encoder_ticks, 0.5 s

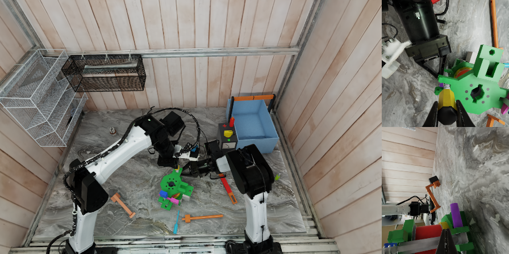R joints 19 118 54 11 -71 28, 310 -33 61, -12 96 -26, 20 -23 -95, 0. L joints -43 121 121 -80 12 53, 294 -24 171, -4 -25 -97, -99 13 1, 21. Camera -115 -96 903, 63 1 -78, -2 -100 -3
2261,3389,2663,2170,1238,2365,0,1560,3429,3420,1133,2190,2648,21

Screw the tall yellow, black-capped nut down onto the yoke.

2261,3389,2663,2169,1238,2364,0,1558,3411,3398,1151,2186,2646,0
